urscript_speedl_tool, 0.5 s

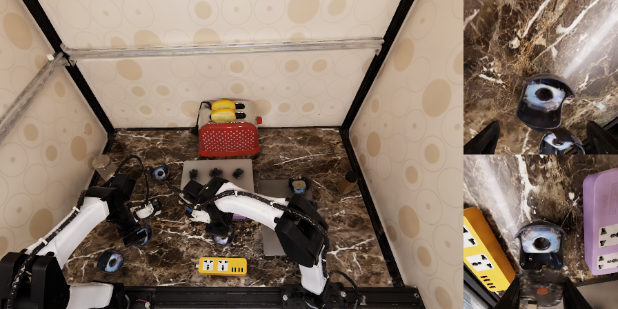R -59 811 310, 3 100 -1, 29 0 96, 42. L -359 820 312, 0 100 1, 54 1 -84, 92. Camera 903, -3 79 61, 100 3 0

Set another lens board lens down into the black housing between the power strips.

speedl(in_tool([0.000, 0.000, 0.000, 0.00, 0.00, 0.00]), a=5) # right
rq_move(169) # right
speedl(in_tool([0.000, -0.002, 0.001, 0.00, 0.00, 0.00]), a=5) # left
rq_move(1) # left
